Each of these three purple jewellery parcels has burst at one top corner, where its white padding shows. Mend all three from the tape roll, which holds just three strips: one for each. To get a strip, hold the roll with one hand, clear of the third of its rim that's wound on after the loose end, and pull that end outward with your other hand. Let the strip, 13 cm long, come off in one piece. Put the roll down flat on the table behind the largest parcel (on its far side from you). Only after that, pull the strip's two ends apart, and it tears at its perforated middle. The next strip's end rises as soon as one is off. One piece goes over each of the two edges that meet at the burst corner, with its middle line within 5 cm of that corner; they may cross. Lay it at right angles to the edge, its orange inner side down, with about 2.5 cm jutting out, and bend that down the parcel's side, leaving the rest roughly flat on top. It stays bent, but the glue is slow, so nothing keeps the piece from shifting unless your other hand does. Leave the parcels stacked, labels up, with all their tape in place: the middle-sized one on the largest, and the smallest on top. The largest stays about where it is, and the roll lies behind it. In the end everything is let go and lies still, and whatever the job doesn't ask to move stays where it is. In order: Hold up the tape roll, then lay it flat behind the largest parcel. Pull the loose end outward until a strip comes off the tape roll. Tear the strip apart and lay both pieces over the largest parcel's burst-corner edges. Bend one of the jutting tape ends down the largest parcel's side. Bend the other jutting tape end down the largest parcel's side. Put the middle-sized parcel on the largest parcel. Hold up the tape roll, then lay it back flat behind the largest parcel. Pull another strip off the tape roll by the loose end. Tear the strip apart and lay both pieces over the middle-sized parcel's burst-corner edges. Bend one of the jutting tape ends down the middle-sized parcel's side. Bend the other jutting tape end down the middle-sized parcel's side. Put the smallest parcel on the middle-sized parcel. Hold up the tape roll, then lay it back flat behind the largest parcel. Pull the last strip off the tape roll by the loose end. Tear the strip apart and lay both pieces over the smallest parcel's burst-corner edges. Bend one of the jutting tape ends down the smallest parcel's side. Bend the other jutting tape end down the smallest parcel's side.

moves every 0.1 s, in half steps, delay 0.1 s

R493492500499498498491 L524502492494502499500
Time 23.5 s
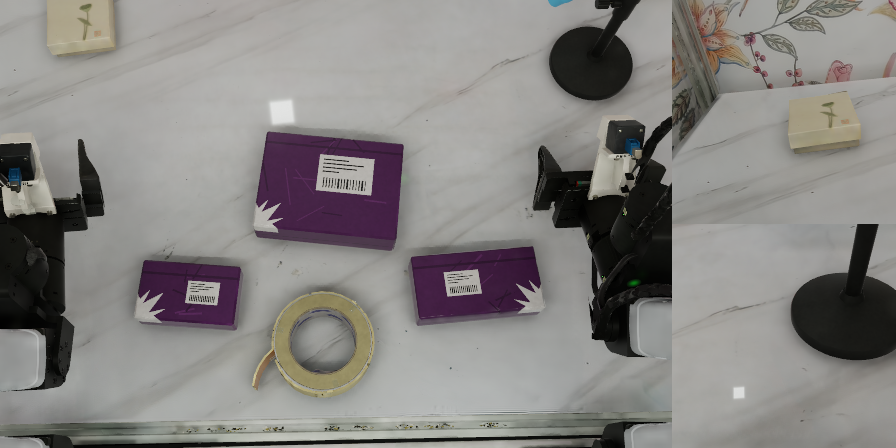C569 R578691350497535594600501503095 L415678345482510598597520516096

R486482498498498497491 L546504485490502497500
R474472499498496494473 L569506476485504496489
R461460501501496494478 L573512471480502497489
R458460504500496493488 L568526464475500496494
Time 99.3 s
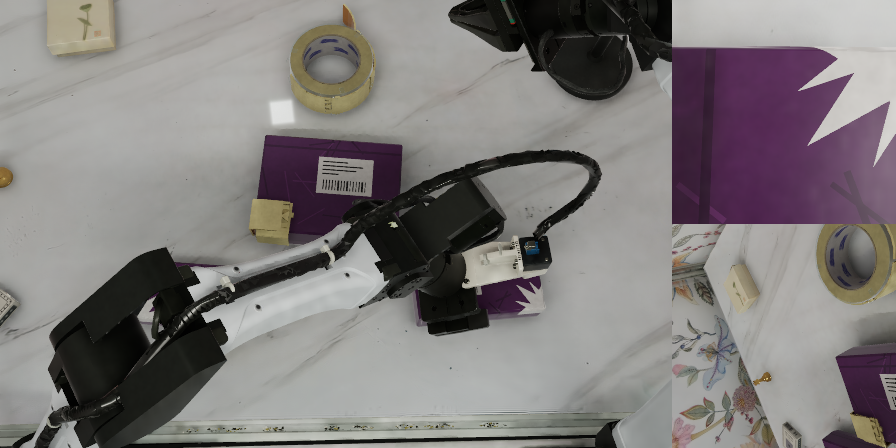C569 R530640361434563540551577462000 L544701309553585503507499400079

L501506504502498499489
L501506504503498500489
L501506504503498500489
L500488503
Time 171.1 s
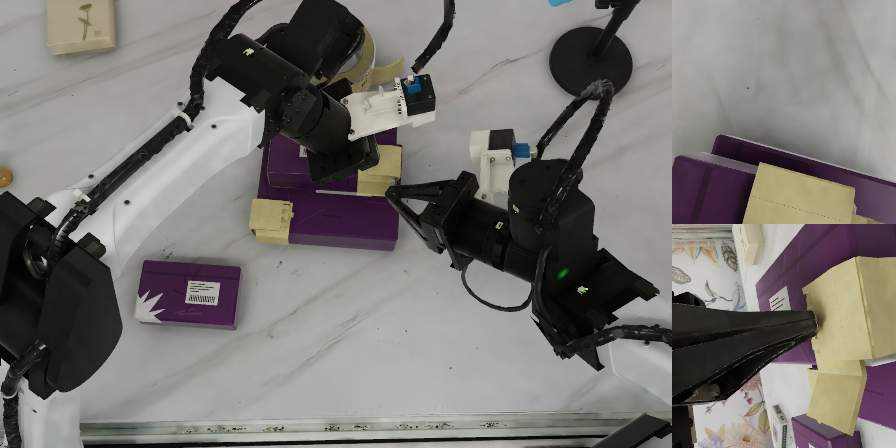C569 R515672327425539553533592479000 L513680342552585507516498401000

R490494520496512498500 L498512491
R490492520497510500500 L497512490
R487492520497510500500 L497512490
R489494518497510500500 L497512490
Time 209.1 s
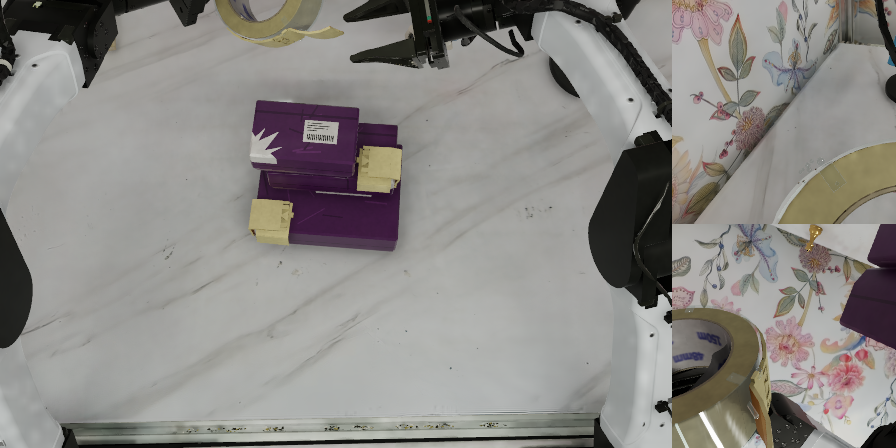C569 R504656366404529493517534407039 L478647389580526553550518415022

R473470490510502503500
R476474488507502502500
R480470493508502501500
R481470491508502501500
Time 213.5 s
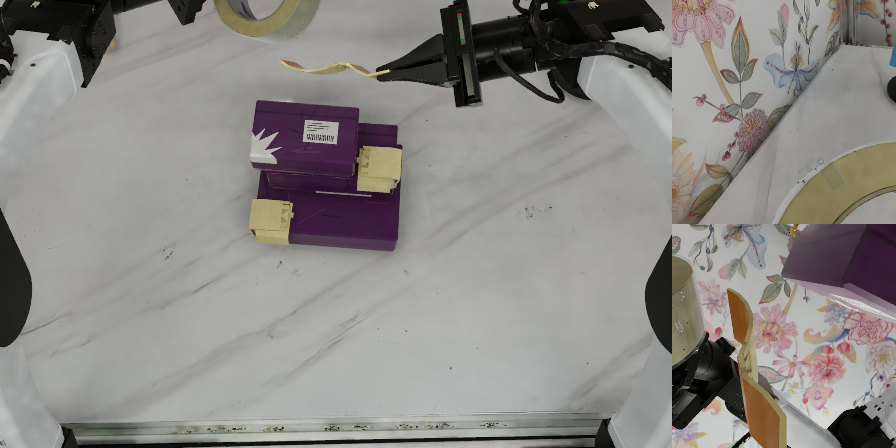C569 R512652351404528496516540410001 L478646389581525553550519416022

hold
hold
hold
hold
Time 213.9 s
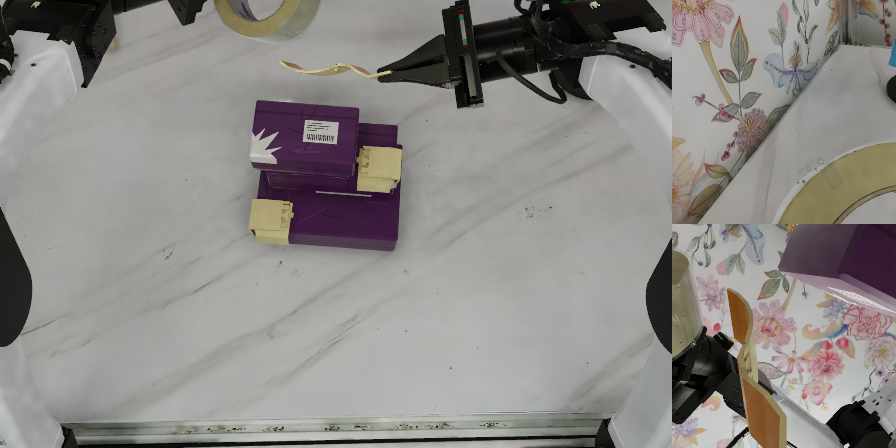C569 R513652351404527495516540410001 L478647389581525553550519415022

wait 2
R499500498508500497500 L490498497494494499490
R495498494515500494500 L482498496490490497490
R496496491529500489500 L464500492478478494490
R496498488543502483500 L449500485468468491490
R497500492550504480500 L433488483463460490490
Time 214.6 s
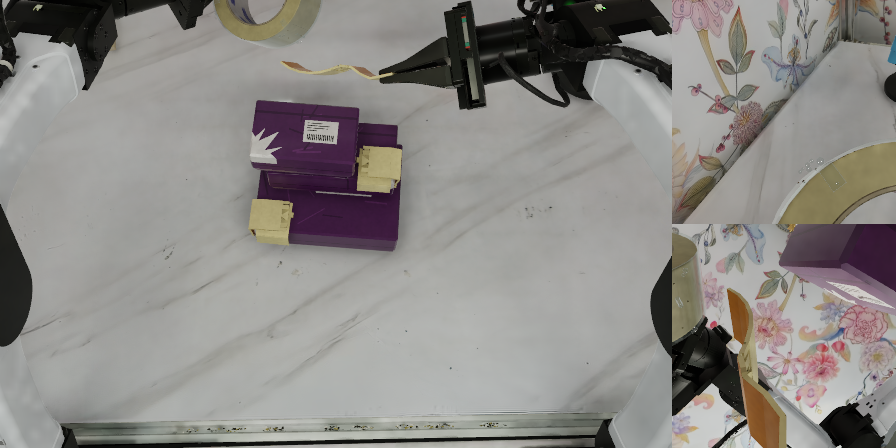C569 R513650350404529497517545413001 L477650389580528554552513416022

R494504495556504478500 L421470481462456489490
R491506502558502477500 L417458482464452489490
R493508508559504476500 L418464476463452487490
R496508511561504478500 L417472472462450486490
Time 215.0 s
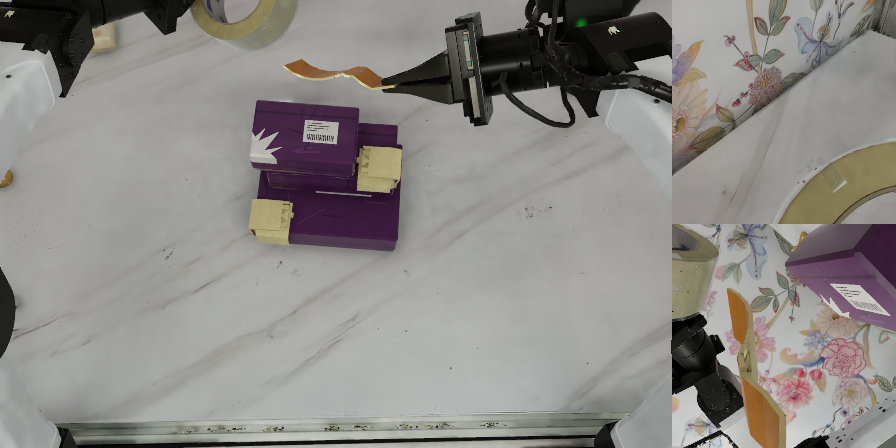C569 R513649346407536505521563425001 L468649387571534562567496425022

R497508510561504478500 L416476470462448486490
R497504512562504476500 L410470469464446485490
R498500514563504478500 L408460466466446485490
R497500517562506479500 L408444463474446485490
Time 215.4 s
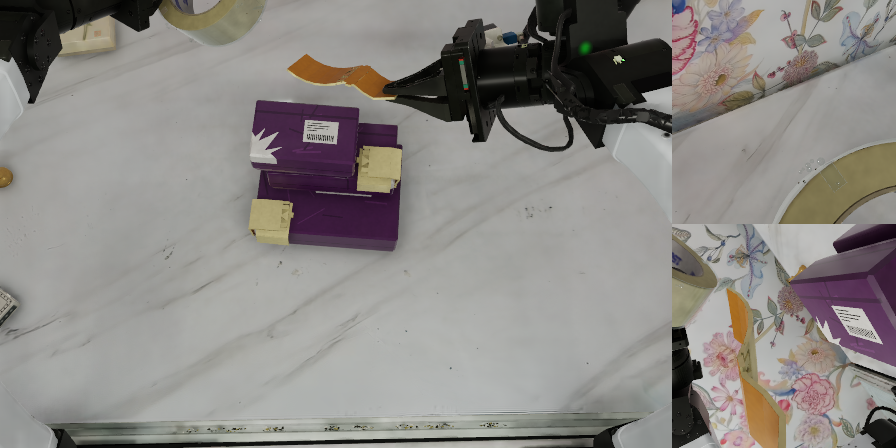C569 R514650344411543517528579446001 L457646384558542570581479446022

R499500518559506479500 L411432464481448484490
R497498522550506483500 L427432469488456487490
R498496524548504484500 L435416473496460491490
R498498524545504484500 L439400478501464492490
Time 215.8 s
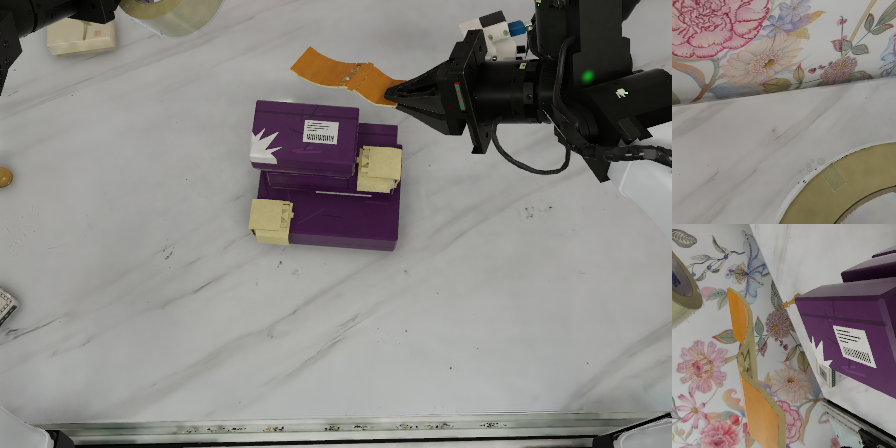C569 R514650344414545525534586462002 L448641381547546575588470464022

R497498520545506484500 L439390478507464492490
R496494518546506485500 L443376477514468495490
R497490517546506485500 L449372475518474497490
R498488521548506487500 L458368477520478497490
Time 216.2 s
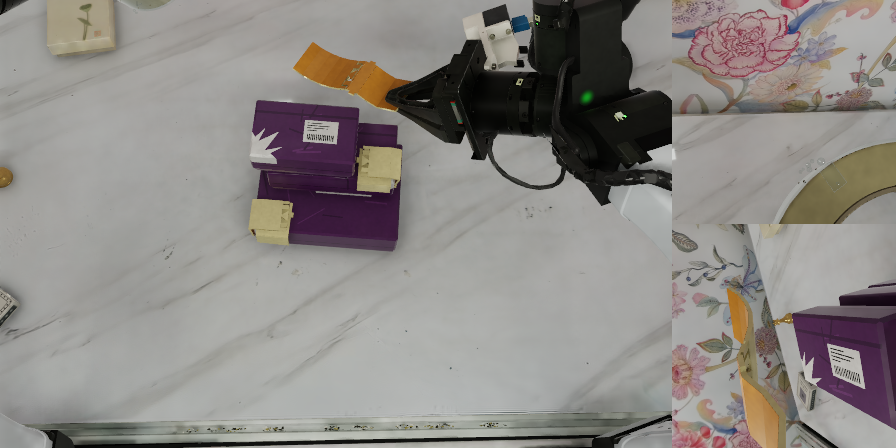C569 R515650343417546533539589476002 L442630380539544581591467475022

R497488522539504489500 L465396479516482498490
R497488522539504489500 L476398481520486500490
R497488520540506487500 L484394482524490505490
R497488517543506488500 L489378486528492507490
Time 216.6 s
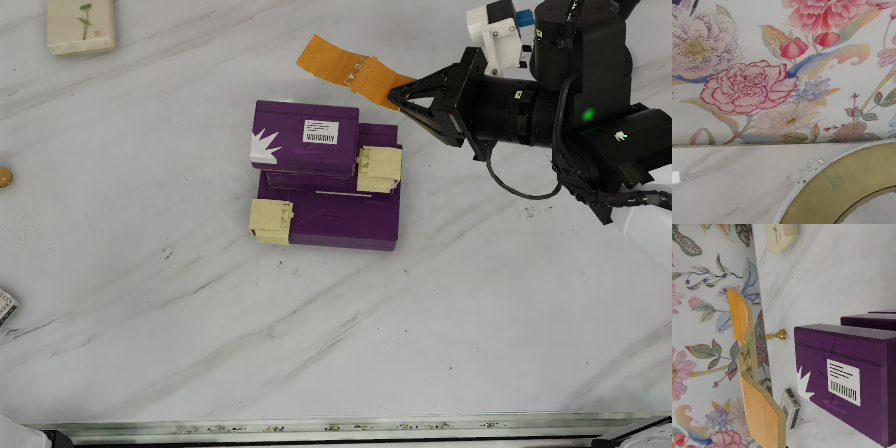C569 R515650343420544540544589490002 L439618380536538586592468476022

R497486517536506491500 L490394487525492507490
R497482520540506490500 L502402499528498511490
R497484520546506488500 L513422510527502517490
R496486515543506488500 L515430516526504518490
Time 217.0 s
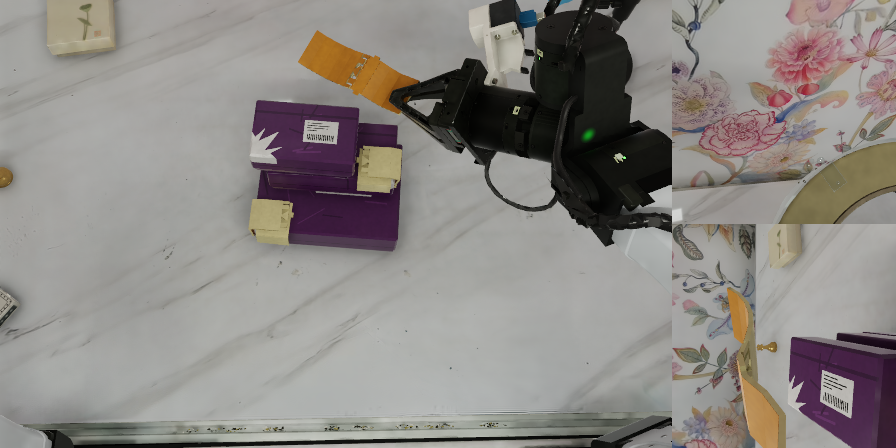C569 R516650343422542546549587502002 L439603379535527590592473472022

R499480516548506487500 L536444528525510524490
R500474517555508487500 L552458536526514528490
R500476517547508490500 L544472529521512525490
R497476517547508490500 L547500530514512522490
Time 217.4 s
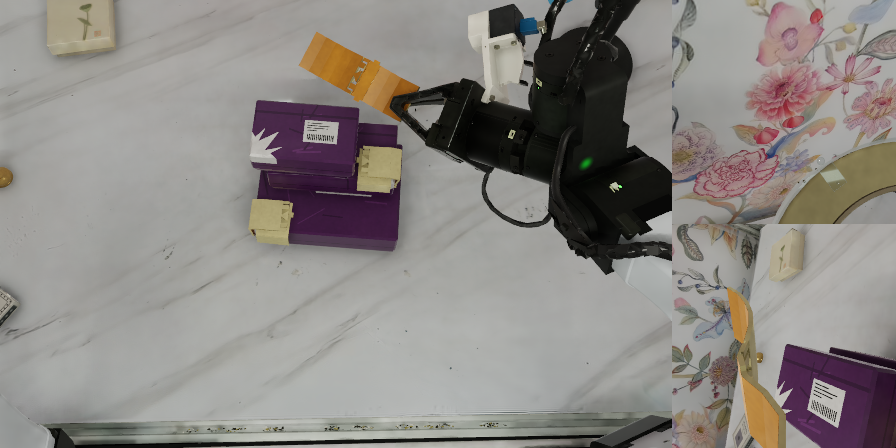C569 R516650341424539552554583517001 L446596385539521590592485463022

R499472518547508490500 L545514531511512522490
R499474516547508490500 L552516536512514523490
R500472513547508490500 L557526533510514520490
R500468513547508490500 L556534528507512520490
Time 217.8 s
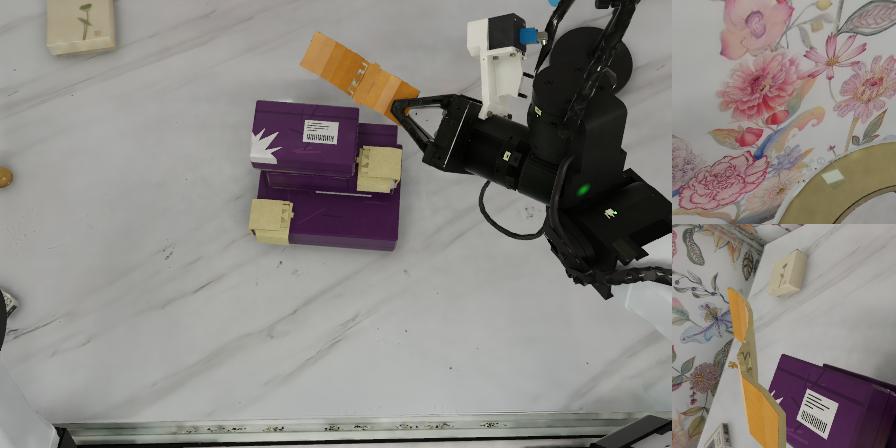C569 R516650341426534558558575530002 L454603391545524586589495455022

R501468512547508490500 L552538526506512518490
R500470513540508493500 L531518519507506512490
R501470512540508493500 L530524520506506511490
R500470510541508495500 L531528519504506512490
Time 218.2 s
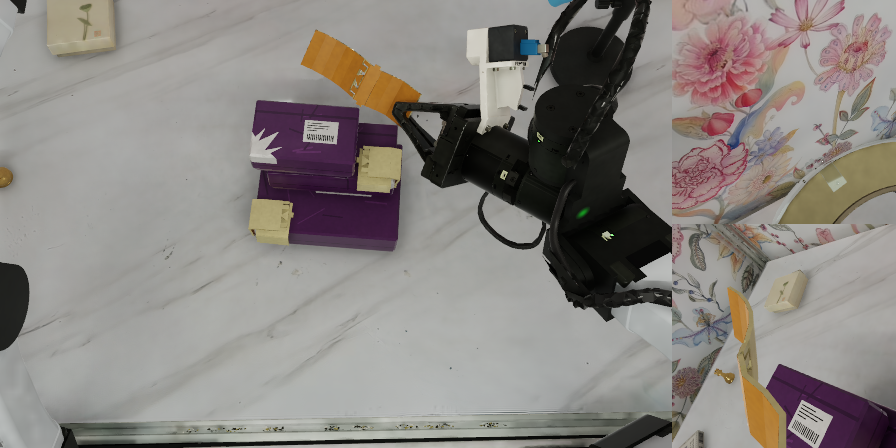C569 R517649340428528563562566542001 L463613395549530581586499448022

R501470504544508492500 L540536520504508512490
R500470507536508495500 L535524517506506511490
R500466507538508494500 L532532513503504510490
R502466506541510495500 L528538511501504512490
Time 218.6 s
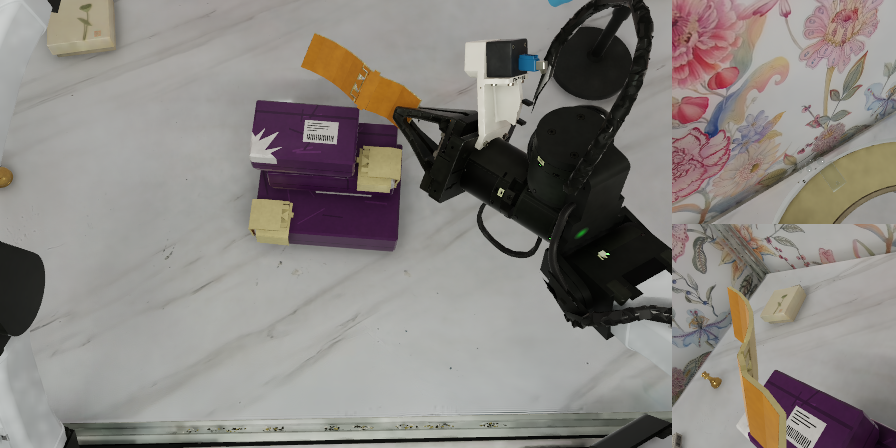C569 R517648339429523566565557551001 L469621397552535578583501444022

R501470502542510493500 L531552512498504511490
R501470502535508497500 L524546512497502510490
R502464503538510497500 L525562514494502512490
R503462500539510496500 L526568515492502513490
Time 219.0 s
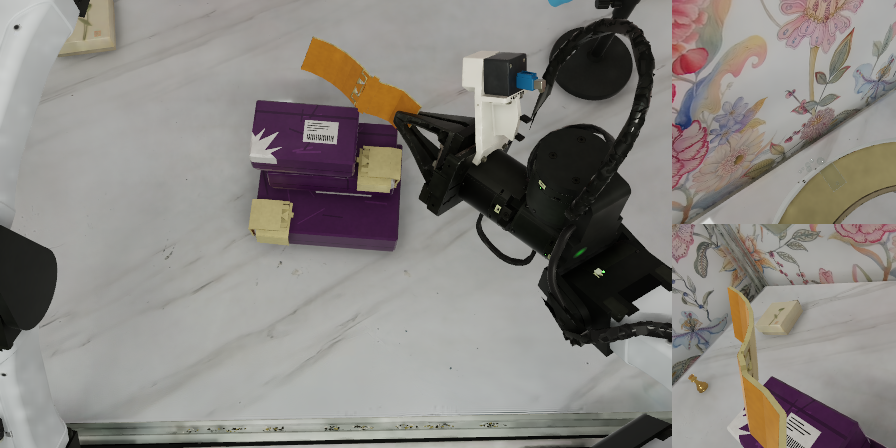C569 R517648337430517569568546558001 L474628398554539574580502440022

R502466496544510495500 L530576513491502514490
R503468500535508497500 L522560509494500512490
R504466499538510497500 L521566505491500512490
R505462496539510496500 L519570499490500513490
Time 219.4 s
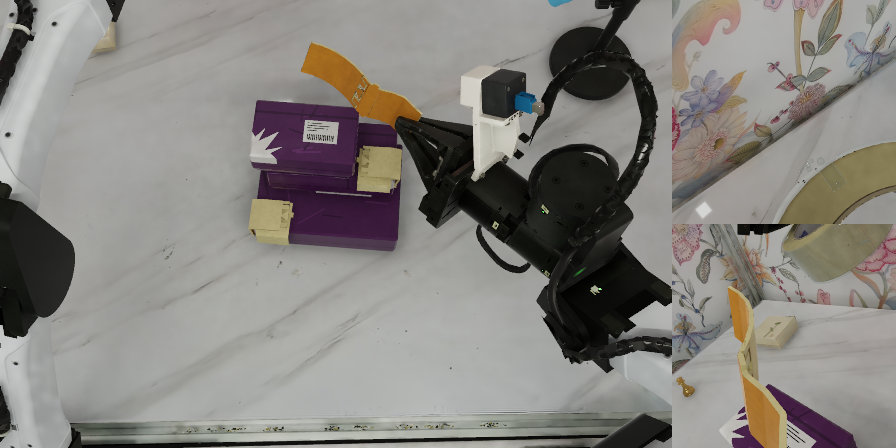C569 R517647336430511571569534563001 L479639399555546570578502437022

R506462491542510496500 L522578499489500516490
R505464496534510499500 L517564500492500513490
R506462495536510498500 L516572495490500513490
R504462492538510497500 L514576489488500514490
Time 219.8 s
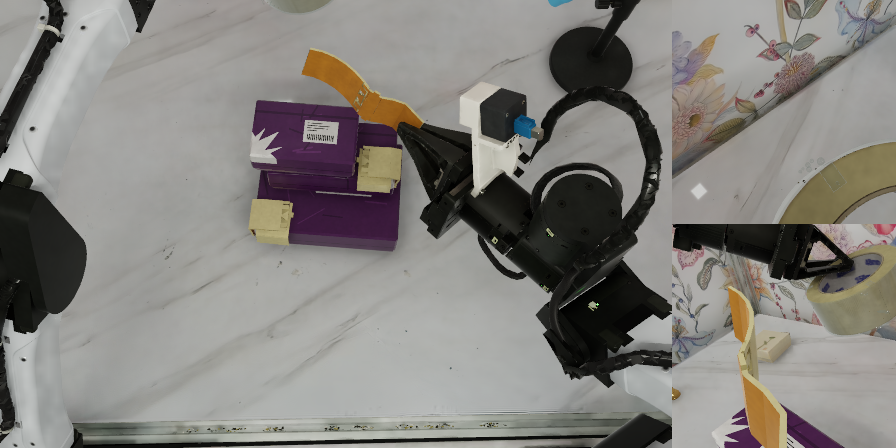C569 R517645334431503572571522567001 L484649398555552565576502435022

R505464486539510496500 L515584486486500515490
R506466491533510498500 L511566492491500514490
R508464491534510499500 L516572491491502514490
R509464488536510498500 L514576489488502514490
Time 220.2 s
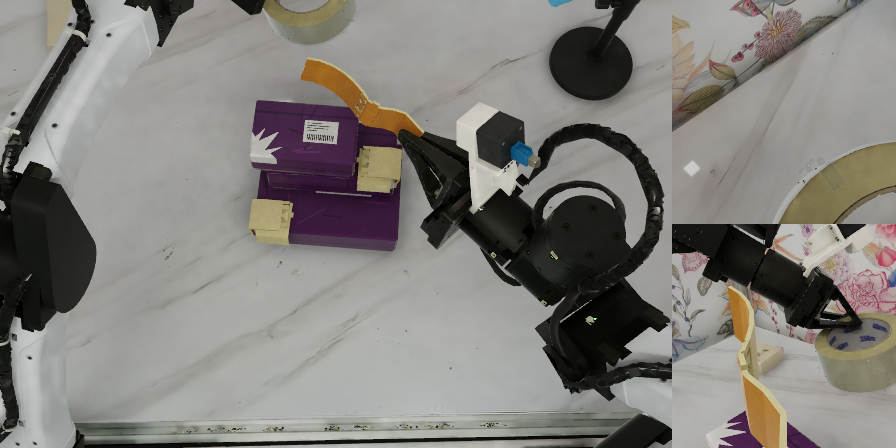C569 R518643331431496572572508569001 L487661396554560559574500433022

R508464484539510499500 L516588485485502516490
R506466488533510501500 L513572488488500514490
R508462487534510499500 L513578483486500515490
R509462486536512498500 L513582480485502516490
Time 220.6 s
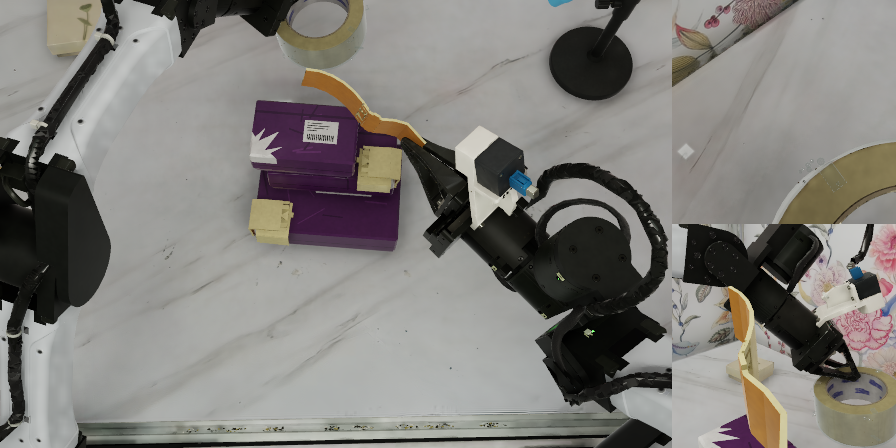C569 R518642328431490572572496569001 L490671394553565555573499431022

R510462480540512497500 L513592480485502516490
R509466486530510500500 L507576482486502515490
R510464483534512499500 L503584483488500514490
R512460479539512499500 L499582488491500512490
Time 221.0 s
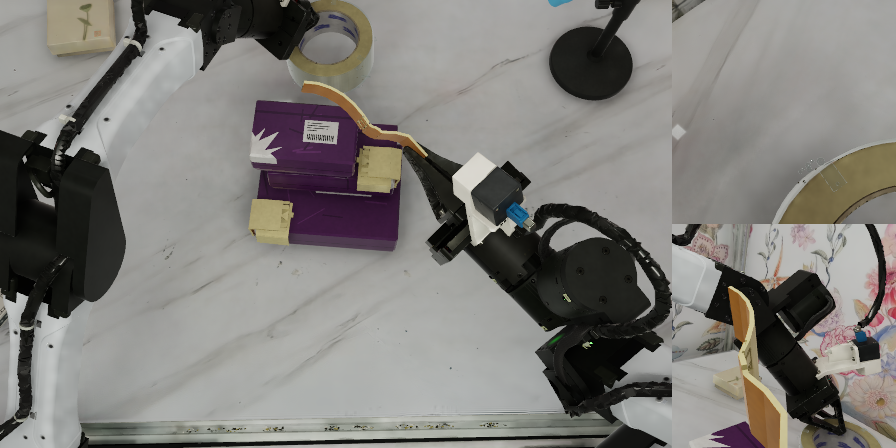C569 R518640325431483570573483567001 L494682392551571549571498430022

R511464477536512498500 L497574492494498509490
R513460473542514496500 L498572497499498508490
R514456472545514497500 L498564501500498507490
R514462475539514499500 L498546504502498506490
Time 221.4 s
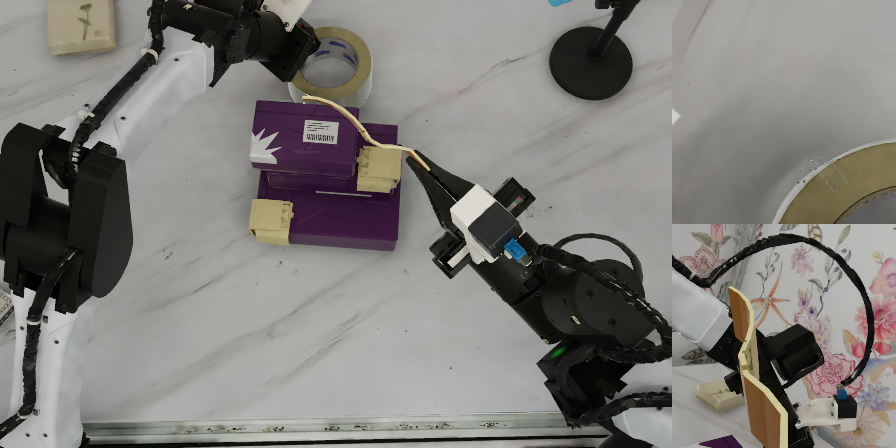C569 R518637321431475568572468562001 L494693390549574546571496430022

R515462476537514500500 L498530504
R513462478536514501500 L497520502
R515464479533514501500 L496516501
R514468482528512501500 L496516501
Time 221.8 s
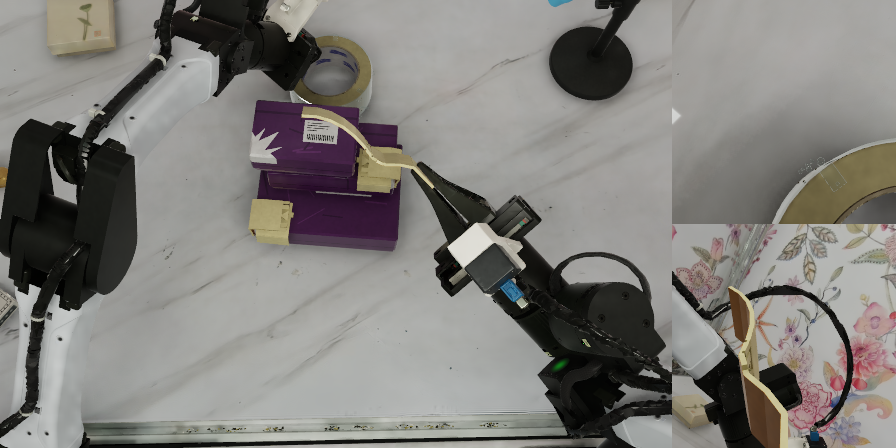C569 R519634317431467564572454553001 L494697391549574546571497430022

R514472485525512504500 L495516496
R513474483522510503500 L494518495499500506490
R511476484522510503500 L494518495498500507490
R509478486520510503500 L494516495498498507490
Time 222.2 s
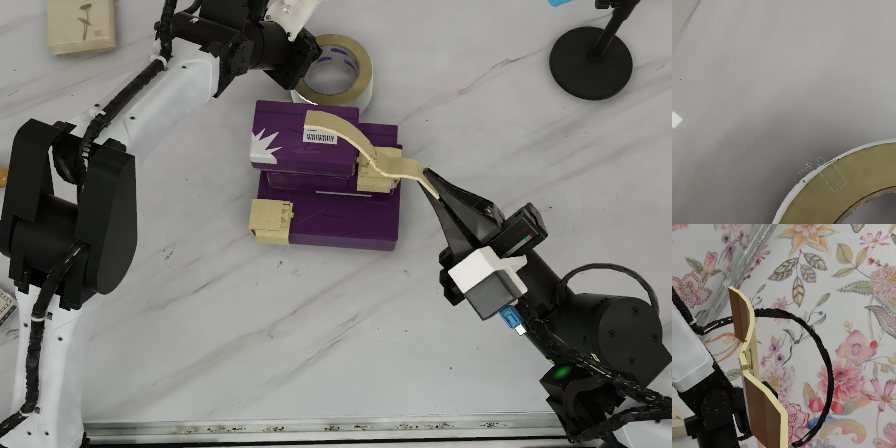C569 R520631314432461562572446545002 L494697391549573547571498430022

R509482488515508504500 L495514496499498506490
R508486494509506506500 L495512496
R509488498505506506500 L496510495
R507490500503504508500 L498506497
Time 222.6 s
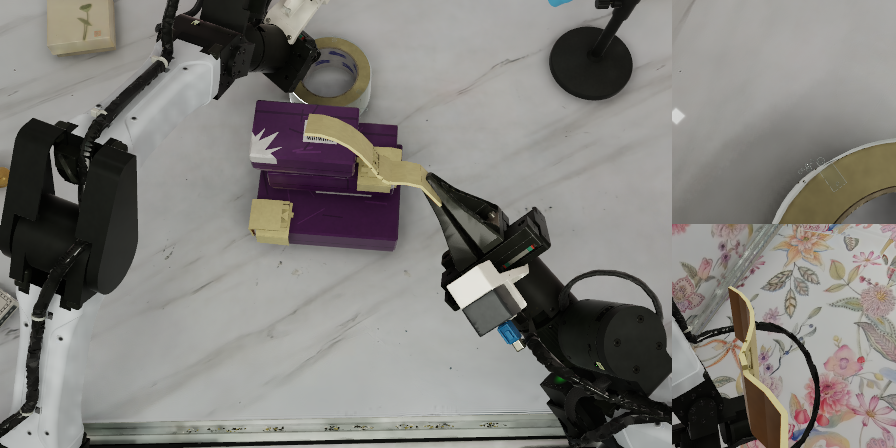C569 R520630313432457560571442539002 L494698391548574547571498430022

R506492501502504506500 L498506497
R506492501500504507500 L498506497
R504496502499504506500 L496506495
R504500505 L496506495
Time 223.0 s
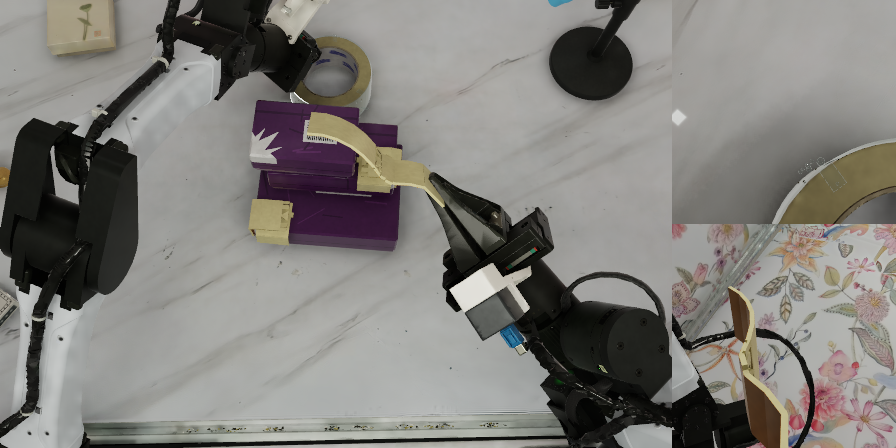C569 R521628312433455559572442538002 L494698391548573548571499430022

R504502505 L496506495
R501502504 L496506495
L496506495
L496506495
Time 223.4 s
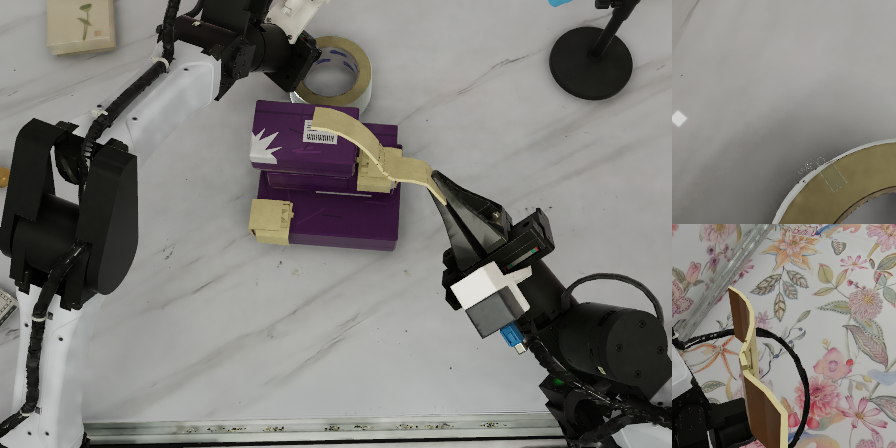C569 R521628313435455561574444537002 L494698391548573548571499430022

L496506495
L496506495
L496506495
L496506495
L496506495
L498506494
L498506494
L496506495
L498506494
L498506494
L498506497
L498506497
L498504497
L498504497
L498504497
L498504497497500502531
L498504497497500502531
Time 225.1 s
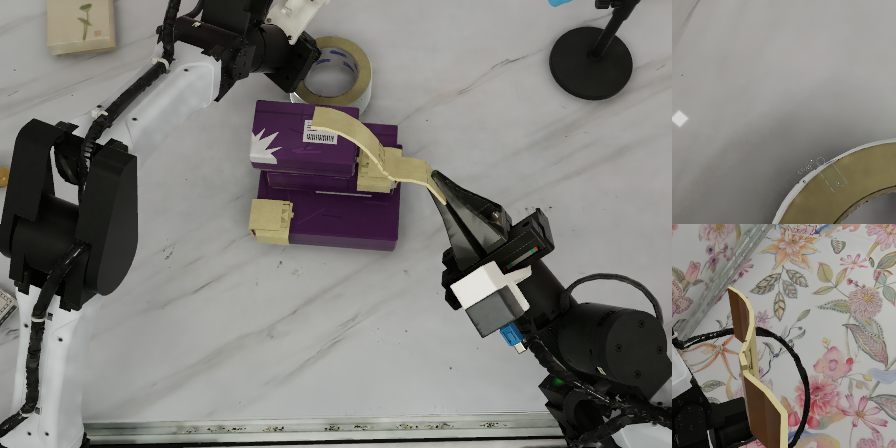C569 R521628313435455561574444537002 L494698391548574548571499430024

L499502498497500500526
L504492509
L504492509
L504492509
L504492509
L498472507
L491454502
L486426495502498493500
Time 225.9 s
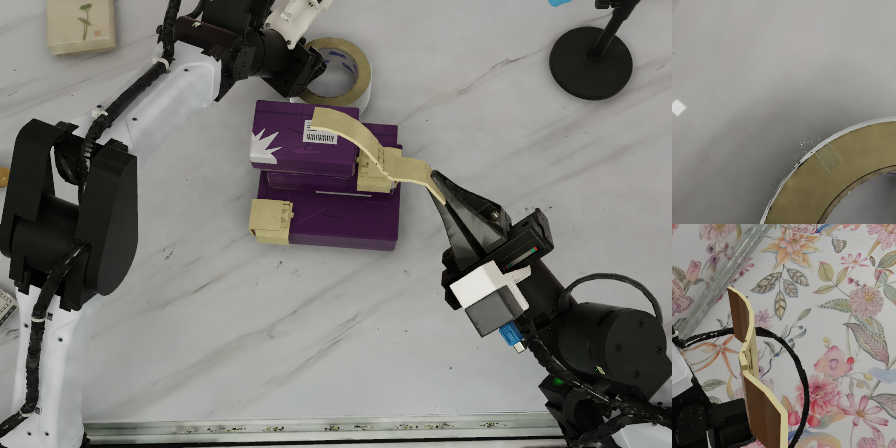C569 R521629313435455561574444537002 L493700389546576545571498430052

L486398488500496490500
L487398492502496489500
L492392499498488477500
L497396502493482468500
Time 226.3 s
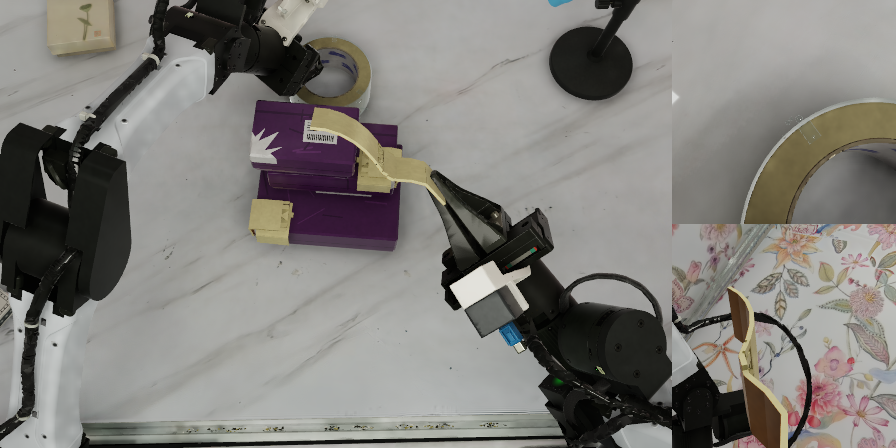C569 R521629313435455561574444537002 L492694386546578543572495430052

L496406495483476460500
L499406488479476455500
L497400480475476453495
L500392473473476453495
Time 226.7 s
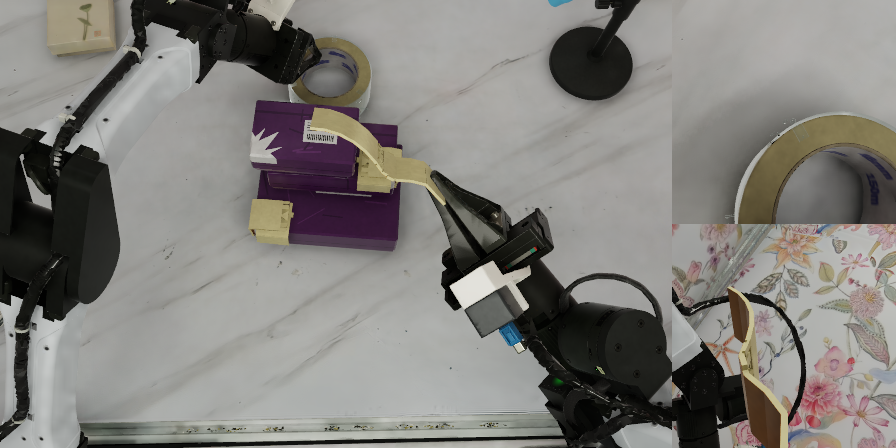C569 R521629313435455561574444537002 L491688385552576539577478440051

L499390461470478453495
L500394453467480455500
L498394444464480455500
L497400435461482457500
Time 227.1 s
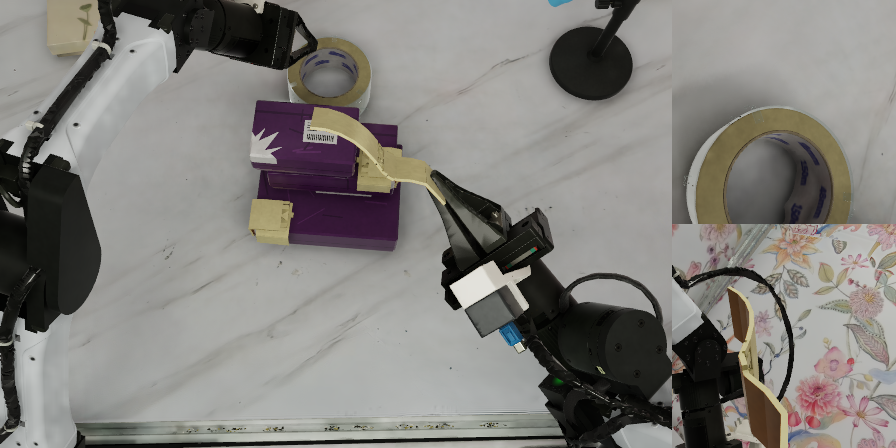C569 R521628313435455561574444537002 L491678380562571534577455454046

L495404426459482458500
L494406422457484459500
L496424441469488468500
L497422442470488470494
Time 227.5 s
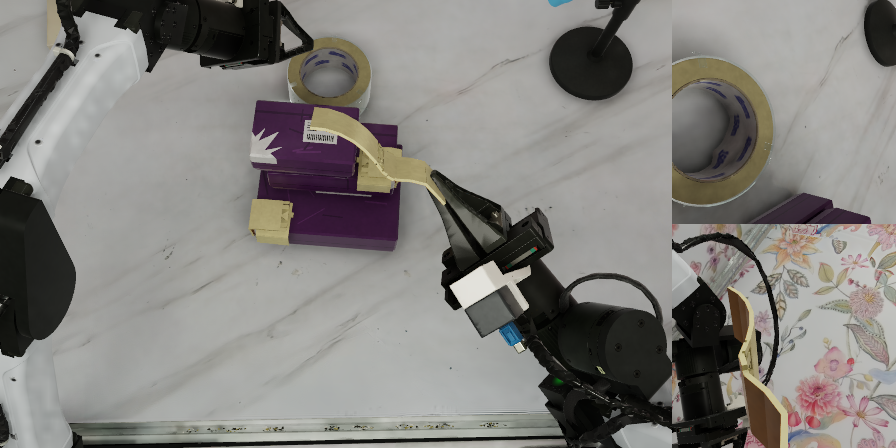C569 R521628313435455561574444537002 L490667370570566526571435472046

L498422440470486470494
L497432445473488473500
L496420441473488473500
L496412438471488471500
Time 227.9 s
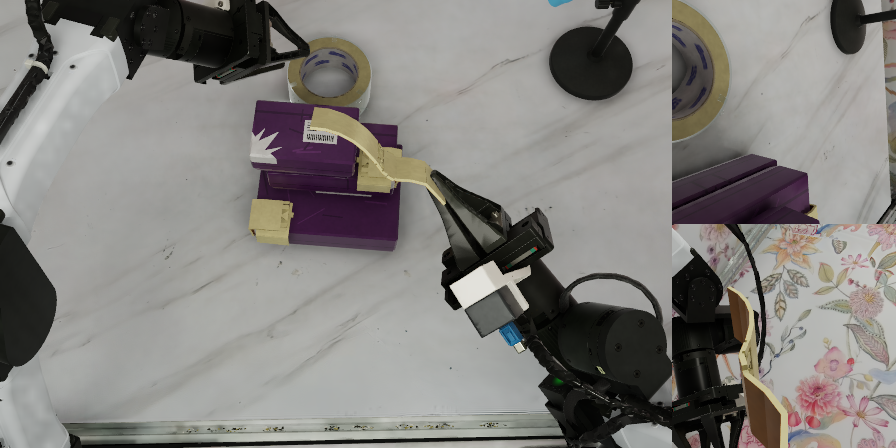C569 R521628313435455561574444537002 L491659362576562521565425486041

L494424442473488473500
L495422436471488471500
L496418434469488471500
L496426441471490474500
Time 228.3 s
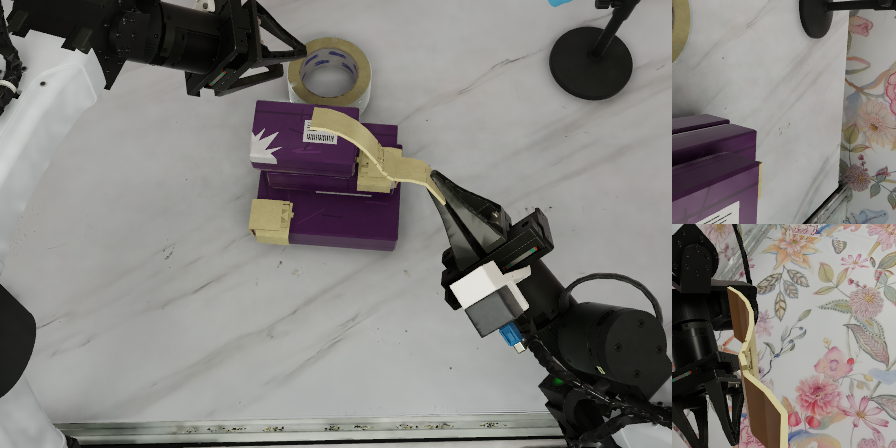C569 R521628313435455561574444537002 L491650353581556517556417503041

L496420438471488474500
L497420432467488472500
L496428438469490475500
L498424434468490474500
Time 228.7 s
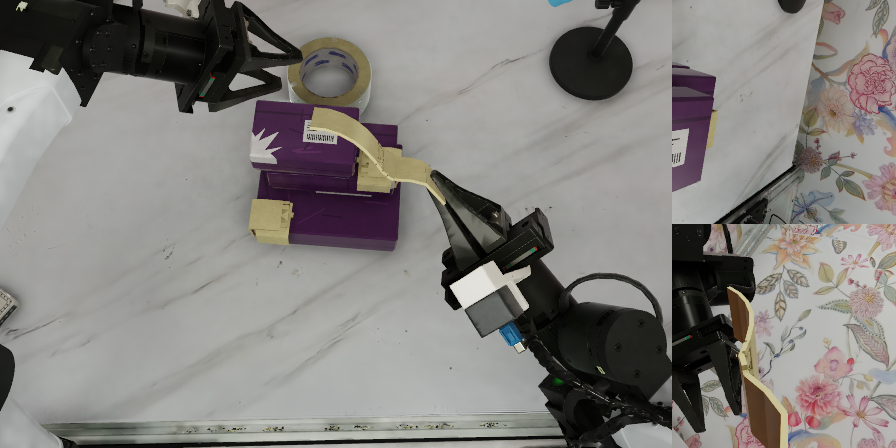C569 R521628313435455561574444537002 L491642346585551515548414517041

L502422429467492475500
L502430432468492477500
L502426426467494475500
L501428424467494475500
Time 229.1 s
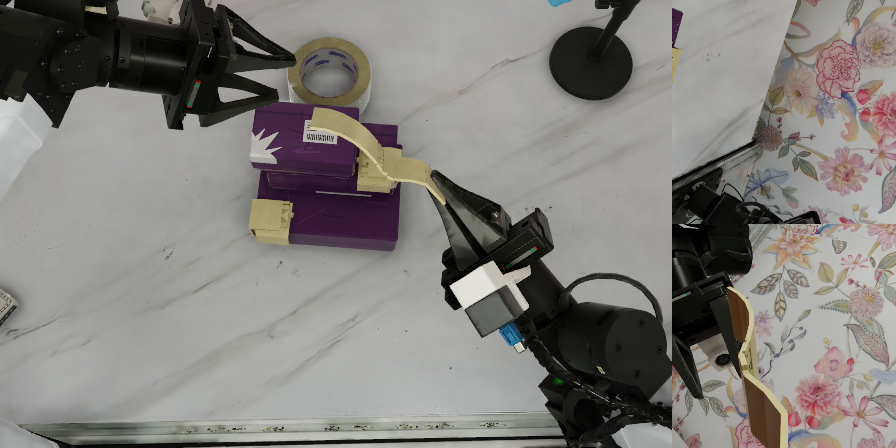C569 R521628313435455561574444537002 L490632337589545513539414532041

L499434428467494475500
L501438434469496478500
L504444442474498482500
L506452451478500484500
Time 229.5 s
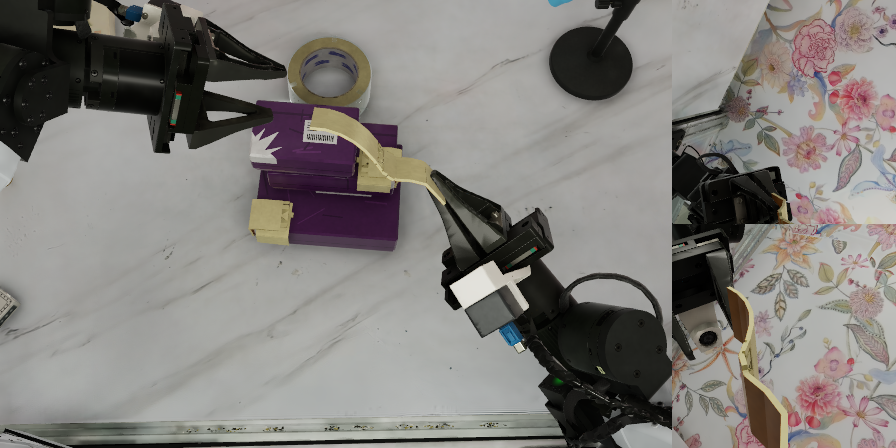C569 R521628313435455561574444537002 L490624329592539511530417547041

L504460455482500486500
L502464459485500486500
L501466464489500488500
L502468469492502489500
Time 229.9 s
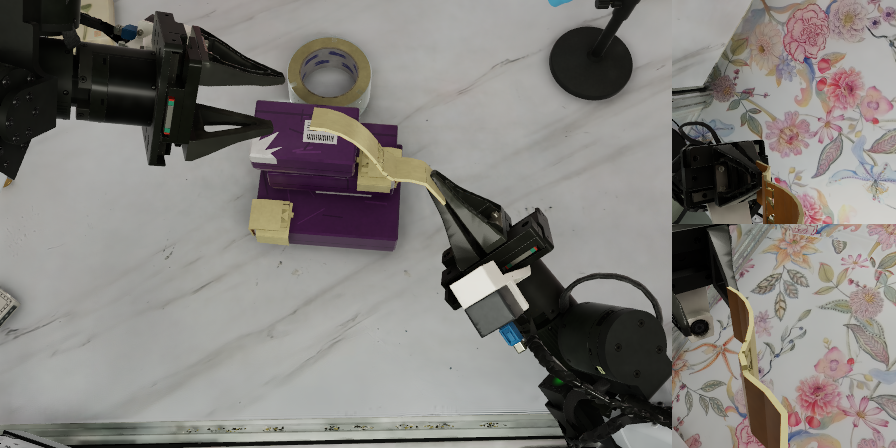C569 R521628313435455561574444537002 L490621324593536509525420555041

L503468473494502489500
L503470470494502489500
L503468470494502489500
L503470473497504490500
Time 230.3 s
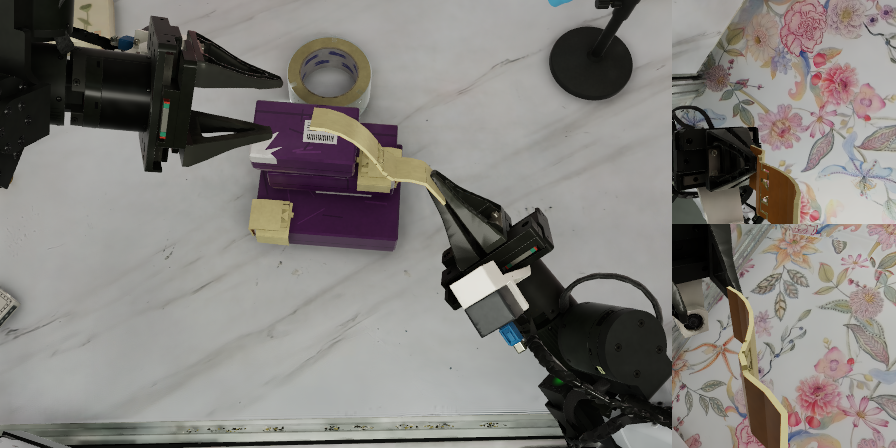C569 R521628313435455561574444537002 L490619322593534509523423560041

L503474480501504492500
L503478483504504492500
L504478485504504492500
L504478485504504492500
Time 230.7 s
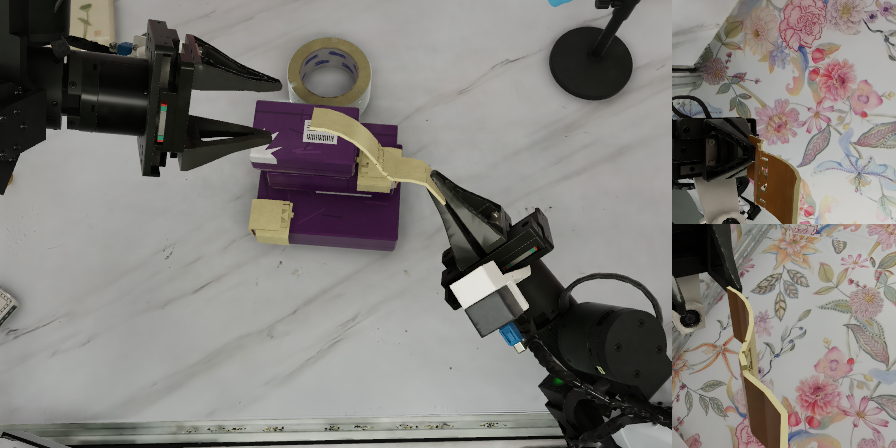C569 R521628313435455561574444537002 L490618321594534508522424561041

L504478485505504494500
L502480486505504494500
L501486492505502496500
L500494497
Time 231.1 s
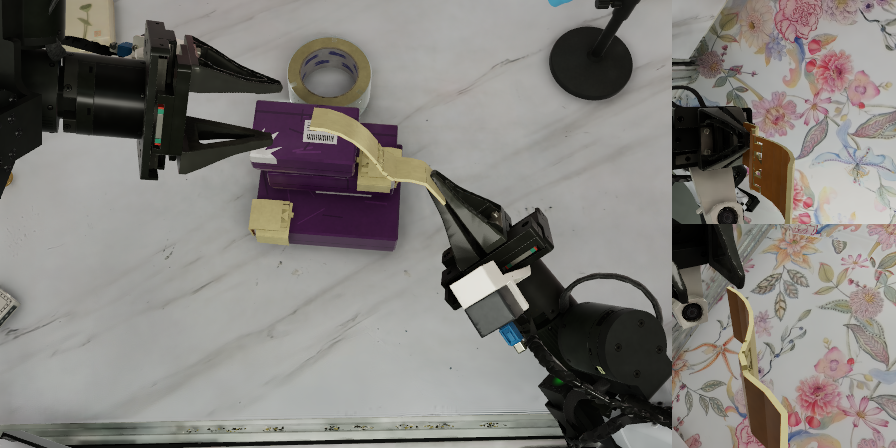C569 R521628313435455561574444537002 L490615319595531508521423560041

hold
L501504502
L501504502
L500504503
L500504503
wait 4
L507504500499500498500
L514506499500498497500
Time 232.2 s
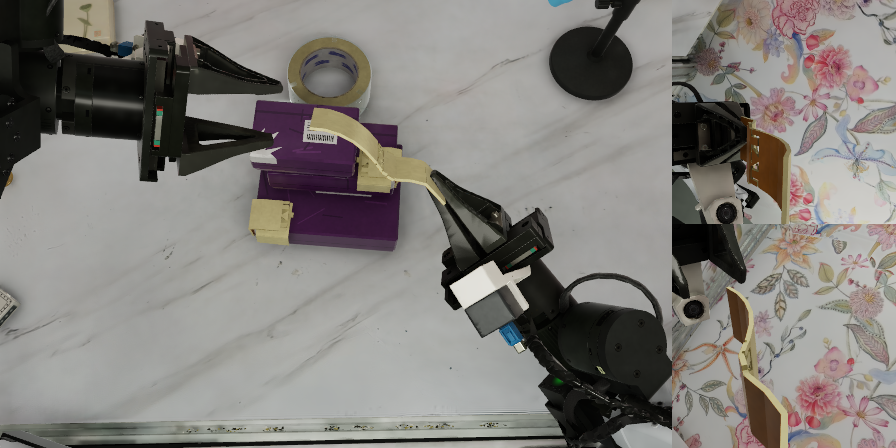C569 R521628313435455561574444537002 L490615319595530507520422559041

L527508500
L533500501504498495500
L524492505506496495500
L520492507506494498500
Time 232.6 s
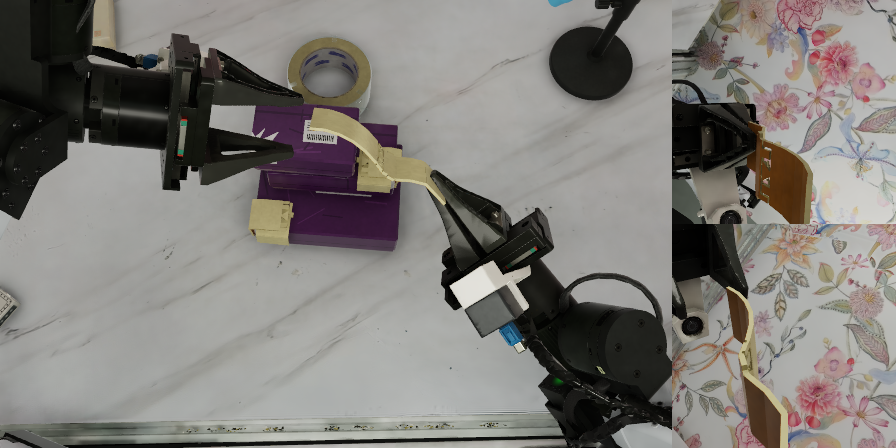C569 R521628313435455561574444537002 L495618318596529505520423561041

L517492510506494498500
L519494509504494499500
L516498508504494499500
L514498509503494500500
